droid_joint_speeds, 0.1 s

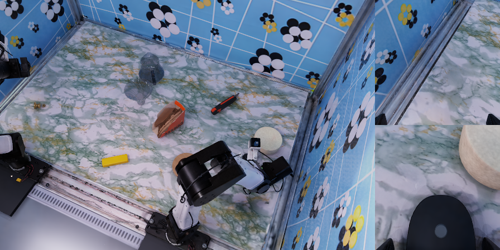R joints -39 98 42 -12 -35 -54, 310 -439 19, 60 24 -77, 36 -93 -1, 78. L joints 30 53 42 -28 0 0, 260 454 190, 66 38 -65, 49 -87 -1, 93. Camera -190 -422 1011, 49 21 -85, 40 -92 0

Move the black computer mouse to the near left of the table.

[-0.01, 0.02, 0.01, -0.02, -0.01, -0.05, 0.29, 0.00, 0.00, 0.00, 0.00, 0.00, 0.00, 0.00]
